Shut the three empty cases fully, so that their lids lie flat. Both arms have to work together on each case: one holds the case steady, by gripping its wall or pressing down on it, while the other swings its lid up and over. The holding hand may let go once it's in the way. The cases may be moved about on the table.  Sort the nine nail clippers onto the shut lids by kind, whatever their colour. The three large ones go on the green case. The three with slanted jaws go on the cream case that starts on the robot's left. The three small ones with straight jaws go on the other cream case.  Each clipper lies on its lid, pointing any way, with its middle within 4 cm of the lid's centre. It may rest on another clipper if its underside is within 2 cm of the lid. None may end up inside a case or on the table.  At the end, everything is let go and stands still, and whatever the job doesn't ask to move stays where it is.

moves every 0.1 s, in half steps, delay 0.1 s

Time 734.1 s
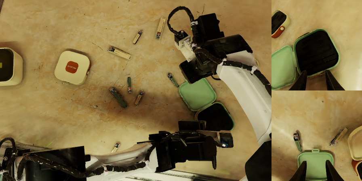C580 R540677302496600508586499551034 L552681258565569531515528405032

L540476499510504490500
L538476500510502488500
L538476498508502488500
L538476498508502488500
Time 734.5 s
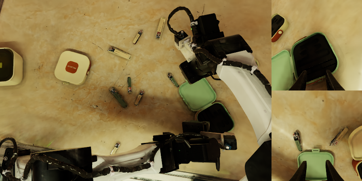C580 R540677302496600507586499551034 L555682257566568531514530406032

L535472500508502488500
L529470503508500488500
L525470504507500491500
L525470504507500491500
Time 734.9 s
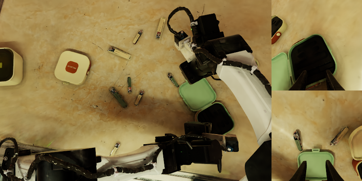C580 R540677302496600507586499551034 L557683256567568532513531406032

L523470504507500491500
L521474505505500491500
L517478503505500493500
L513484502503500495500
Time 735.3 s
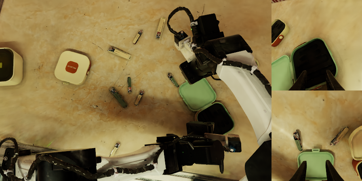C580 R540677302496600507586499551034 L559681257568566533514532406032

L506492501
hold
hold
hold
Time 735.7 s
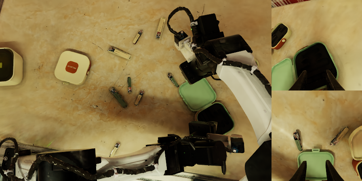C580 R540677302496600507586499551034 L560679257569564534514533407032

R500516502 L500516498500500500467
R498534502500502500500 L499528494500502500467
R498548502 L499538492498502500488
R497550505 L495542493
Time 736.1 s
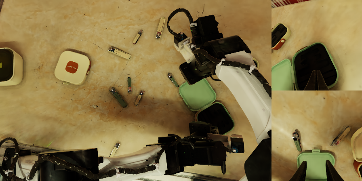C580 R540679301497600506586500551034 L561680257570563534514534407000

R497540509506504501500 L491540493
R496528513508504501500 L489538494
R496522515508504501500 L489534494
R498518514506504501500 L489532494
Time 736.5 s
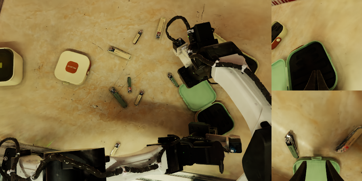C580 R541686300497600505586500551034 L561684257570563533514534407000

R500518510506502501500 L489532494
R501520506 L489532496
R499520506 L487532496
R499516508 L487532496
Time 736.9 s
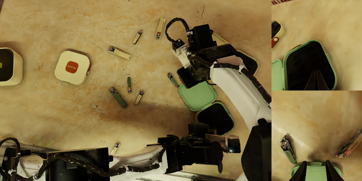C580 R541689301497600506586500551034 L561686256571562533514533407000

R500512510 L485528496
R499506508 L485524496
R499502508 L483524497
R499502506 L483526497499502506500
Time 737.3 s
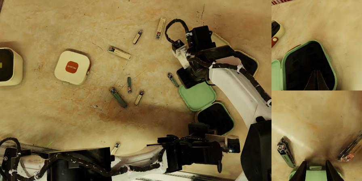C580 R540691301497600506586499551034 L562687256571562533515533407000

R499502504 L483526497499500506500
R499502504 L483526495497502507500
L483524497497500509500
R501500504 L483524495498502511500
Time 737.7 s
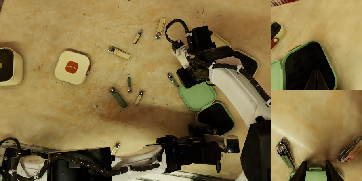C580 R540691301497600507586499551034 L562687256573560534515533407000

L483524497498502511500
L483524497498502511500
L483524497498500511500
L483524497498500511500
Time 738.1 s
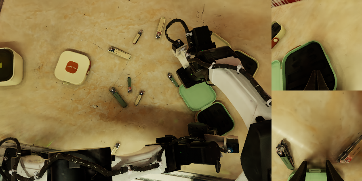C580 R540691302497600508586499550034 L562687256573560534516533407000

R500498500500502500484 L483528497498500511500
R500498500500502500484 L483534497498502513500
R500498500500500500491 L483536497498502513500
L483538497498502513500
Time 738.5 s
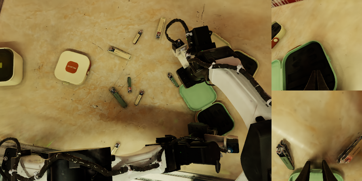C580 R540691302497600508587499550021 L562687256573560534516533407000

R500486500 L483538497498500513500
R500474500 L483538497498500513500
R500454498 L483538497498500513500
R502434498 L483538497498502513500
R505408491 L483538497498502513500
R508388485 L483538497498502513500
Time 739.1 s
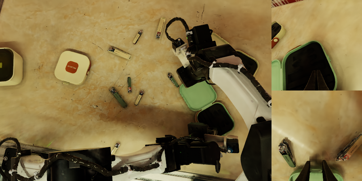C580 R540689302497600507587499550021 L562687256573560534516533407000

R515378469 L483538497498500513500
R519380458 L484536499498500511500
R520406460 L484536499498500511500
R526418451500500502500 L484536499498500513500
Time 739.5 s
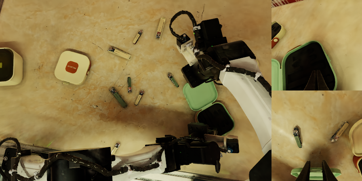C580 R542675299497600509587499550021 L562687256573559534516533407000

R531426442 L483536497498500513500
R529436446 L483536497498500513500
R532442436502498502500 L484538499498500513500
R534452427 L484536499498500513500
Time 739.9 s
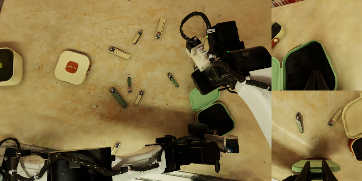C580 R546666292497600509587499549021 L562687256573559534516533407000

R531460434 L483536497498500513500
R535468429500496502500 L483538497498500513500
R534478427 L484538499498500513500
R534482427498494500500 L484538499498500513500
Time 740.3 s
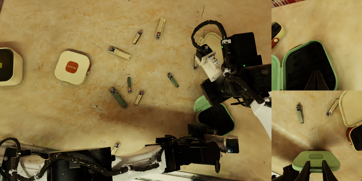C580 R550661285495599513588499547021 L562687256573559534516533407000

R529488432496492499500 L484538499498500513500
R524494441493492497500 L484538499498500513500
R523498445493492497500 L484536499498500513500
R520502448491494497500 L484538499498500513500
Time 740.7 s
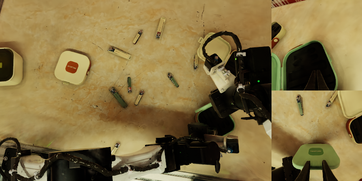C580 R554659279493599516588499547021 L562687256573559534516533407000

R520504450491494497500 L484538499498500513500
R517504455491492495500 L484538499498500513500
R515506457491492495500 L484536499498500513500
R515506457491492495500 L484538499498500513500
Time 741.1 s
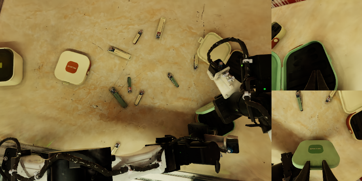C580 R556659276493598516588499547021 L562687256573559534516533407000

R515508457491494495500 L484538499498500513500
R514508461489494496500 L484536499498500513500
R511508468489494498500 L484538499498500513500
R507506470489494498500 L484538499498500513500
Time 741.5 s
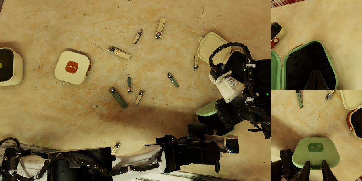C580 R557659273493598516588498548021 L562687256573559534516533407000

R507506472491494497500 L484538499498500513500
R508506474491496497500 L484538499498500513500
R508506476491496497500 L484538499498500513500
R506506479493496497500 L484536499498500513500
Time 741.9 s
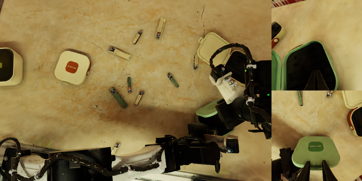C580 R557660272493599515588499548021 L562687256573559534516533407000

R503504483493496497500 L484538499498500513500
R500504488 L484538499498500513500
R499502492 L484538499498500513500
L484536499498500513500
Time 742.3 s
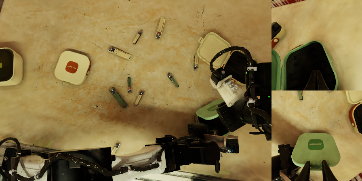C580 R558660270495599513587498549021 L562687256573559534516533407000

L484536499498500513500
L484538499498500513500
R497500505 L484538499498500513500
R497500505 L484538499498500513500
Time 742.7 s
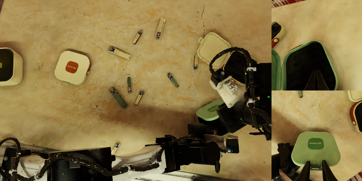C580 R559660269495599512587498550021 L562687256573559534516533407000

R497500505 L484536499498500513500
R497500505 L484538499498500513500
R499500504 L484538499498500513500
R499500504 L484536499498500513500
R497500505 L484536499498500513500
R497500505 L484538499498500513500
R497500505 L484536499498500513500
R499500504 L484536499498500513500
R499500504 L484538499498500513500
R498496502500500502512 L487508498499500506500
R496494503500500502512 L492478499500500500500
R496490503502500502508 L496458499500500498500
R497484517 L498428500501500492500
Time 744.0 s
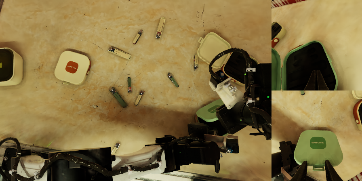C580 R558661268494599509587501550032 L562687256573559534516533407000

R494480525506502499500 L504400499502500486500
R495478529508502499500 L508390501501500482500
R490484536510500498500 L514374500502500477500
R487488541510500498500 L520356499501500471500
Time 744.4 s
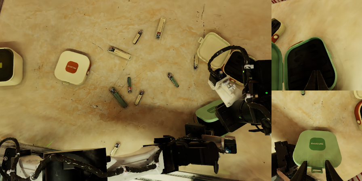C580 R558661269494600507587502550032 L559687256570563533514533407000

R490486538512502498500 L524358500503500469500
R493496540514504498500 L520358497503500469500
R496502537516506499500 L511368492501500471500
R501508528514506498500 L498372488502500475500
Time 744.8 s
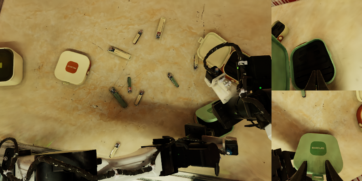C580 R556662271494600506587502550032 L557681255570563533513533407000

R505516517512506498500 L489370486502500475500
R515514493510506498500 L481366483502498473500
R525508480512504498500 L474368480501496471500
R531504466516502499500 L470372479501496471500
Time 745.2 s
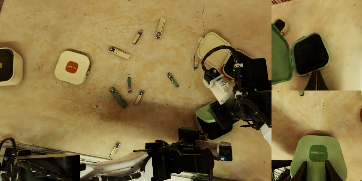C580 R556667269494600505587503548032 L550678251569566531510533406000

R538502461520502501500 L466378479501494471500
R536516461520500501500 L469384483503494471500
R533528466518498499500 L471388485503492469500
R520518488516496499500 L493394495503492467500
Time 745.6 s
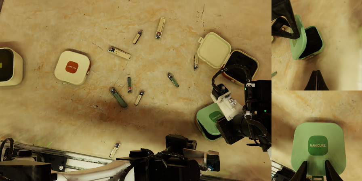C580 R562672259493600506589503545032 L540674246568567530509534406000

R516518501518496497500 L504398499501492467500
R514518512520496499500 L511402504501492467500
R515524508520496499500 L511404502501494467500
R514514512518498497500 L514400502501494467500
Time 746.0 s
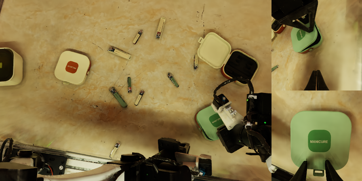C580 R564678254492599506589504546032 L535673244567567531509534406000

R512508520520498497500 L523398504500494465500
R510506525520498497500 L530398507500494465500
R510506523518498497500 L530402507501494467500
R510504521516498497500 L530404507501494467500
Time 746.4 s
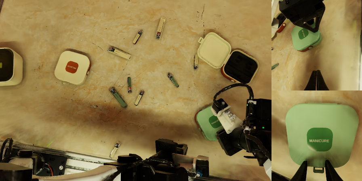C580 R565683252492599508588504547032 L534673244568567531509534406000

R510502523516500497500 L530402507501494467500
R510500521516500497500 L530408507501494469500
R510504521515500495500 L527426504502496473500
R509508519513500496500 L523452502501498482500
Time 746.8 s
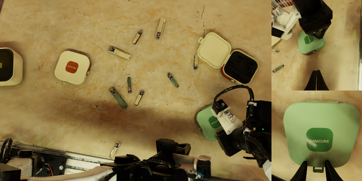C580 R565684252491599509588504547032 L535665245572561533514533407000

R509508519513500496500 L514476500500500490500
R509508519511500496500 L508492501
R509508519511500496500
R509508519511500496500
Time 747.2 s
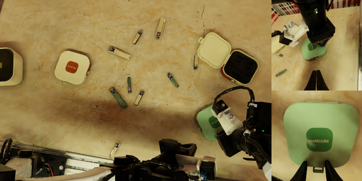C580 R565684252491599511588503547032 L538661245576556533517533407000

R509508519511500496500
R509508519511500496500 L498504500
R509508519511500496500 L498506500
R509508519510500496500 L498504500
R509508519510500496500 L498506500
R509508519509500494500 L498504498
R509508519509500494500 L498504498
R509508519509500494500 L498504498
R509508519509500494500 L498504498
R509508519509500494500 L498504498
R509508519509500494500 L498504498
R510508521511500494500 L498504500
R509508519509500494500 L498504498
R509508519509500494500 L498504498
R509508519509500494500 L498504498
R509508519509500494500 L498504500
R509508519509500494500 L498504500
R509508519509500494500 L498504500
R510508521509500494500 L498504500
R510508521509500494500 L498504500
R512508520509500494500 L498504500
R512486520511500494500 L508504513
R510464521511500496500 L519504525
R507442539511494496500 L533504539
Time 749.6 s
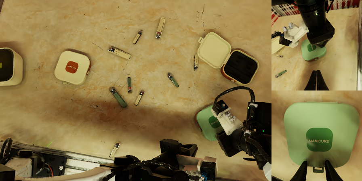C580 R565684252491599511588503547032 L538660245576556533516532407000

R502420560512490498500 L547504551
R501424565514490498500 L542508544
R496446572510488500500 L541510540
R490468573506484501500 L544510541502504502500
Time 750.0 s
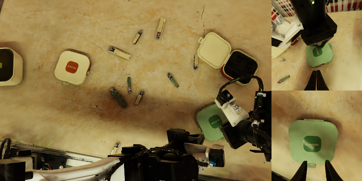C580 R565676260490599514587501550032 L543660252576555534518532407000

R487472589509482503500 L551510550
R490472575512486500500 L537512538
R489472581516486501500 L537512538
R489476589516482501500 L541510540502504502500
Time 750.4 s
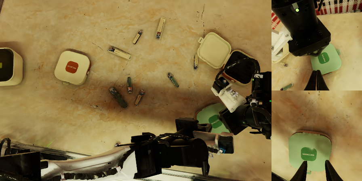C580 R564675268488599510583505555032 L549660259576555534518532407000

R486478608517480503500 L553508550
R489478589516484501500 L538512542
R489476589519484503500 L535516541
R488476593519482503500 L539518540503504504500
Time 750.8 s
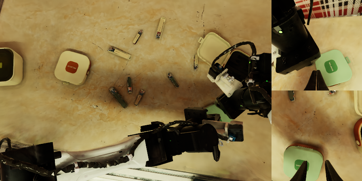C580 R562675279485598510579506561032 L555659266577554534518533407000

R484478608519478503500 L551516550503504504500
R486480584517482503500 L535518541
R486478584517482503500 L533520541
R485476588517482503500 L536520543501504504500
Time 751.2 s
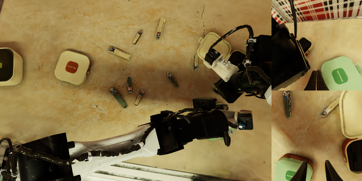C580 R560675291481598512574506567032 L561659273577554534518534408000

R482476609519480503500 L550518552
R485480580514484502500 L535522541
R484480574513484502500 L533526541
R485478578513482504500 L535526541501504506500
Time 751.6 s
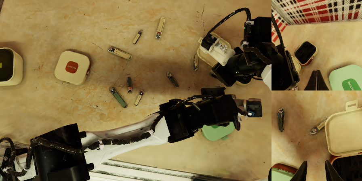C580 R559675303479597515568504573032 L567659280578553534517534408000

R480478599515480504500 L549522550
R484482574513484504500 L531526541
R481482568511484502500 L530538546
R482480572509484503500 L537544549501504506500
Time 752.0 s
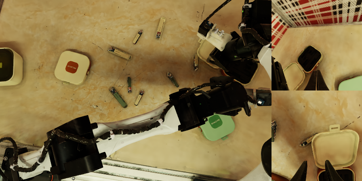C580 R557675315476596516563503578032 L573658287578552534517535408000

R482478584511484502500 L545542549
R483482576511486502500 L541562552
R483486554507488503500 L532572547499502506500
R483484545505490503500 L531574541
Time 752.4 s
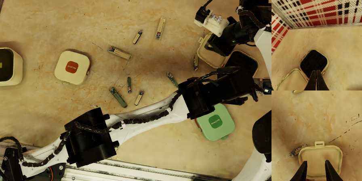C580 R556674327474595518558501581032 L580661295579551534517536408000

R485482531504494501500 L519562527499502506500
R489482518504496501500 L513558516501502504500
R491482506 L508552511
R491482510506496501500 L510548510502502498500
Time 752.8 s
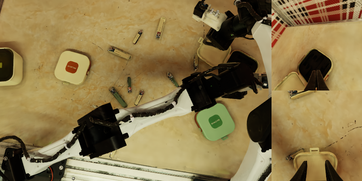C580 R555675330473595516556502583032 L583668299578553534516536408000

R492482512508496501500 L512548512
R494482513508498501500 L511546514
R494482513508498499500 L509544515501502496500
R496482513508498499500 L508542513
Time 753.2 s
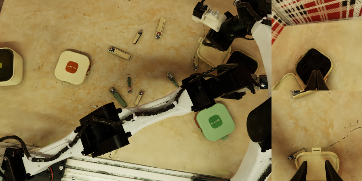C580 R554674330472595516556502583032 L584672299578552534515536408000

R498486511506500499500 L506542511500502500500
R501492506 L506546509499502504500
R503494504 L505544507
R503494504 L503536508
